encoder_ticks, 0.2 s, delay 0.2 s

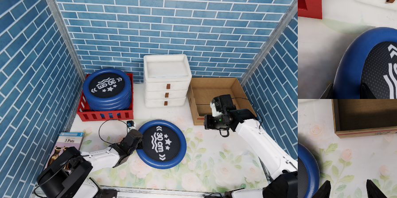R joints 14 84 72 -54 7 12, 336 -240 181, 40 0 -92, 0 -100 0, 49. L joints -36 83 26 12 -13 -40, 293 130 54, 68 -23 -69, 0 -95 32, 35. Camera -76 72 885, 62 1 -79, 5 -100 3
2209,3005,2867,1433,2125,2186,49,1637,2990,2345,2183,1896,1598,35

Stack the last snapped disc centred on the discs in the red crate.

2209,3005,2867,1433,2125,2186,50,1672,2795,2498,1799,1905,1602,0
